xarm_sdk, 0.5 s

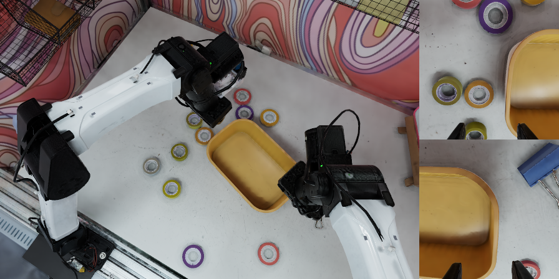R 333 -118 121, 12 10 -99, -33 -93 -13, 42. L 414 133 133, 18 -13 -98, -31 -95 7, 42. Camera 142 -12 742, 32 18 -93, 47 -88 -1
right.set_servo_cartesian([332.6, -118.1, 121.3, -172.6, -4.4, -20.1])
right.set_gripper_position(391)
left.set_servo_cartesian([414.3, 132.6, 133.3, 176.1, -12.1, -17.4])
left.set_gripper_position(389)

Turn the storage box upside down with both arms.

right.set_servo_cartesian([307.8, -117.8, 101.5, -175.7, 0.6, -21.2])
left.set_servo_cartesian([397.6, 115.5, 102.6, 172.8, -1.4, -20.2])
left.set_gripper_position(387)
